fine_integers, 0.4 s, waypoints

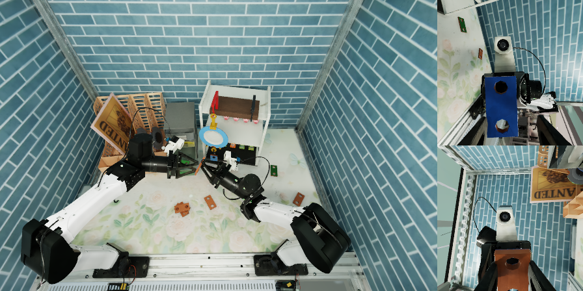R 280 -16 291, 49 83 25, 12 22 -97, 34. L 261 19 308, 5 -98 -21, -14 -22 97, 54. Camera -128 -60 894, 64 -1 -77, -1 -100 1
28045,-1558,29080,-12792,3590,-4418,3381,26123,1927,30767,17872,-858,1415,5435

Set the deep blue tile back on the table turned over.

28026,-1566,29207,-12801,3455,-4310,2791,26200,1327,29624,17987,-712,1256,4851
